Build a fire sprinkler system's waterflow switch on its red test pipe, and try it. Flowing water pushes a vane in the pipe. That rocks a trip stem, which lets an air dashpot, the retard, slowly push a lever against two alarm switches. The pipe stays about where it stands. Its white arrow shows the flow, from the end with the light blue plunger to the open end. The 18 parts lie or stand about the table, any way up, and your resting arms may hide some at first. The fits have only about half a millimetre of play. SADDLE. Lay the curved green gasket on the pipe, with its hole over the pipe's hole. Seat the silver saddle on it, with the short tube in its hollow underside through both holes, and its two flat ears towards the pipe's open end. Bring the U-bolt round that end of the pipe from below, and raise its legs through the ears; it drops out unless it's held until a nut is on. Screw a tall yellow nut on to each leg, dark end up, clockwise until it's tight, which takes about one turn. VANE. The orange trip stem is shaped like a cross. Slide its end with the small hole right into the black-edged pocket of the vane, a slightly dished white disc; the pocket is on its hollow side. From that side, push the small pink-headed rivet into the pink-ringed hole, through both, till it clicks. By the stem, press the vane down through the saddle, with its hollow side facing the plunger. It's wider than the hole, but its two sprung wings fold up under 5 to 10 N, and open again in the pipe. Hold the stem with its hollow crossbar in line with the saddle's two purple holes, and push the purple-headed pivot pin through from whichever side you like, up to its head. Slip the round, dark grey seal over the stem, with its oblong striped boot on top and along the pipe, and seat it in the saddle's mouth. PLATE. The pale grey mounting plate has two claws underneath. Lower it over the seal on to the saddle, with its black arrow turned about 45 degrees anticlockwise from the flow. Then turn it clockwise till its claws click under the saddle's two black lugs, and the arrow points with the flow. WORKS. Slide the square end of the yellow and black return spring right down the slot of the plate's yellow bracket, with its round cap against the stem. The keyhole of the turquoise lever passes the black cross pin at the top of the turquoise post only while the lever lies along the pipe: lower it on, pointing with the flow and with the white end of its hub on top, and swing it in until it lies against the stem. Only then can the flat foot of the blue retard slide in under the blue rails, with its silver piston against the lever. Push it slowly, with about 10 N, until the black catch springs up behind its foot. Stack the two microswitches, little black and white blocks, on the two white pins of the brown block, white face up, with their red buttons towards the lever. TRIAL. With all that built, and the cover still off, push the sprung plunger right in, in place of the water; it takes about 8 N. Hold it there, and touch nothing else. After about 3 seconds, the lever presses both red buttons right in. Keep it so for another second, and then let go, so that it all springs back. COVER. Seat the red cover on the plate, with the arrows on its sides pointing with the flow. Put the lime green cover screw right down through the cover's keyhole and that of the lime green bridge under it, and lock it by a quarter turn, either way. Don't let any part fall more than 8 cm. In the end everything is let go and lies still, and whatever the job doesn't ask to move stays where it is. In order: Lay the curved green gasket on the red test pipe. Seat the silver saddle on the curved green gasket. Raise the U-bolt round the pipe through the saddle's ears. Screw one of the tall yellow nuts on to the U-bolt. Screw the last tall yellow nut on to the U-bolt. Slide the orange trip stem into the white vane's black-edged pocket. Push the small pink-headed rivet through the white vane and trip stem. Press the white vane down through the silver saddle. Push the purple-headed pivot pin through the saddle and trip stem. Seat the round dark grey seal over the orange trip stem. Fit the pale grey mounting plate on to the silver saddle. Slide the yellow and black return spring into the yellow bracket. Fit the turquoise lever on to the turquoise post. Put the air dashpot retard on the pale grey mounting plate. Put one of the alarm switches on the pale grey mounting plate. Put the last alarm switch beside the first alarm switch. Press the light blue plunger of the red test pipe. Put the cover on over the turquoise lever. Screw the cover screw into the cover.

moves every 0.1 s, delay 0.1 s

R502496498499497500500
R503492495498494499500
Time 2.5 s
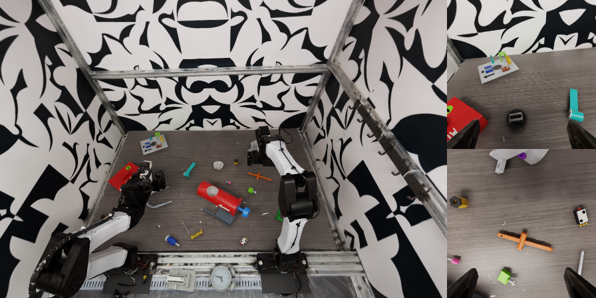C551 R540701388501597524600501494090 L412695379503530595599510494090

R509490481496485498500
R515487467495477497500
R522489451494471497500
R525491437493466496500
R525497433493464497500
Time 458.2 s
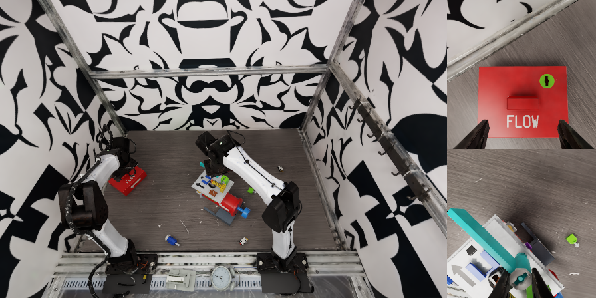C551 R488678362491597525596502527021 L367708382459587526555501583071

R499505500
R499504500
R498504499
R498503499
R498503499
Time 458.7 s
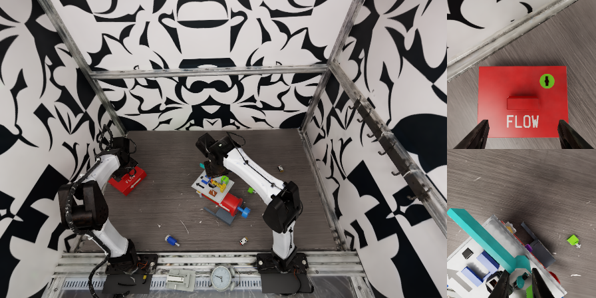C551 R488680362491597525596502527021 L367708382459587526555501583071

R499503500
R499502500
R499501499
R498502499
R498502499
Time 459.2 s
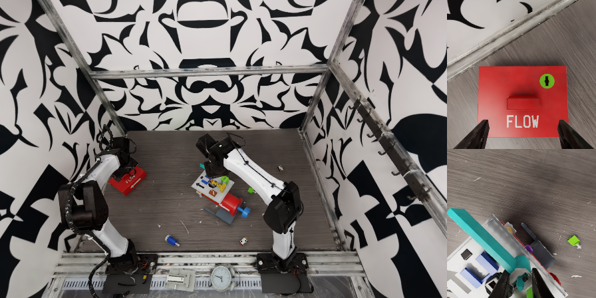C551 R488680362491596525596502527021 L367708382459587526555501583071

R499502500
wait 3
R501501500500496499490
R502502500501493499490
R502501500501486499490
R500502499500481499490
R500502499499478499490
R500502499499476499490
R500501498499475499490
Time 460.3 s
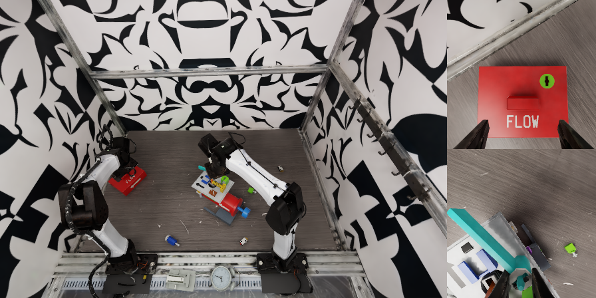C551 R488680362487596525590501543021 L367708382459587526555501583071

R500502498499474499490
R500502498499474500490
R500502498499474500490
R500502498500474500490
R500502498500474499490
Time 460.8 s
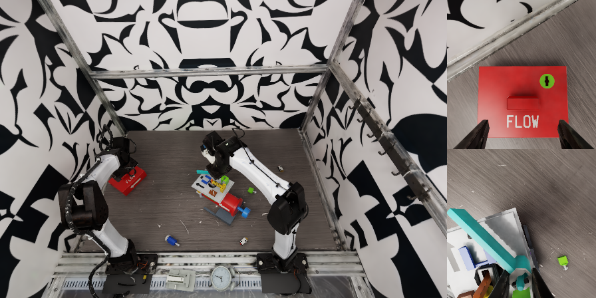C551 R488680363481596520575501567021 L367708382459587526555501583071

R500502498500474499490
R500502498499474499490
R500502498499474499490
R500502498498474499490
R500502498498474499490
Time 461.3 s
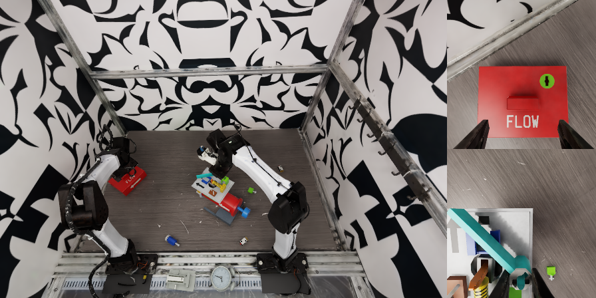C551 R488680363476596515552499585021 L367708382459587526555501583071

R500503499497474499490
R500503498498474499490
R500503498498474499490
R500503498498475499490
R500503498497476499490
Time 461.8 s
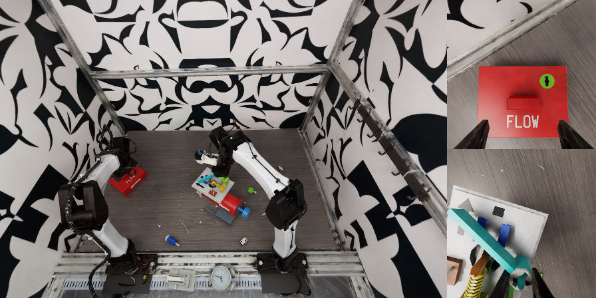C551 R488680363473596508525499597021 L367708382459587526555501583071

R500503498497479500490
R500503498497483500490
R500503498497485500490
R500503498496487499490
R500503498496488500490
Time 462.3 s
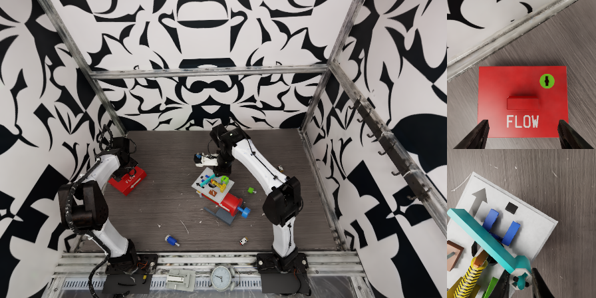C551 R488680364472596503503498600021 L367708382459587526555501583071

R500503498496489500490
R500503498496489500490
R500503498496489500490
R500503498496490500490
R501504498496490500490
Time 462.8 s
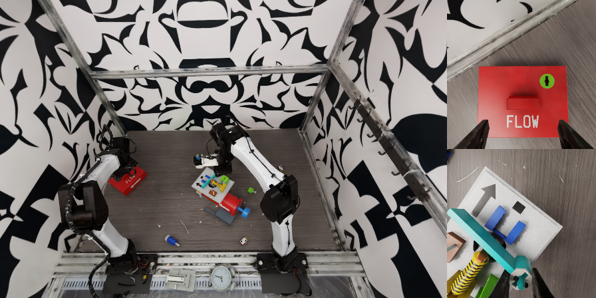C551 R488680364473596500491498600021 L367708382459587526555501583071

R500503498496493500490
R501504498495496500490
R500503498495498500490
R500503498495498500490
R500503499496499500490
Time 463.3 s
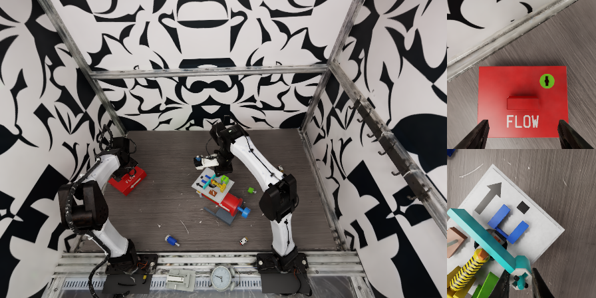C551 R487680364473596498484498599021 L367708382459587526555501583071

R500503498496499500490
R500502498
R500502498
R500502498
R500502498
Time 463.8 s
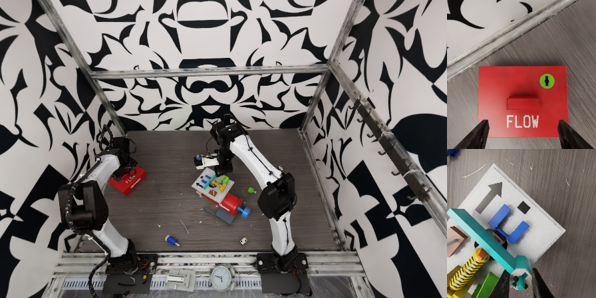C551 R487680364473596495483500599021 L367708382459587526555501583071

R500501498
R500501498
R500502498
R500501498
R500501498
R500501498
R500501498
R500501498499500500514
R500501498499500500507
R500501499499500500505
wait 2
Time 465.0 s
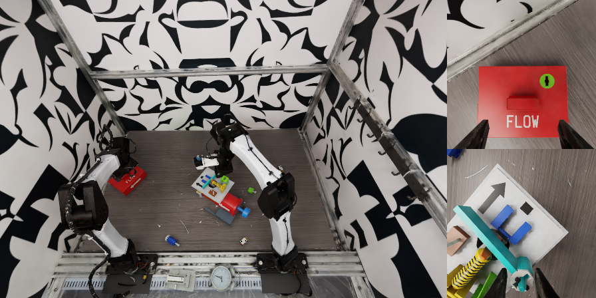C551 R487680363473596494483502599027 L367708382459587526555501583071

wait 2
R500494501
R501488501
R501482501502500501500
R502478501504500503500
R501476499505500503500
R500474498506500504500
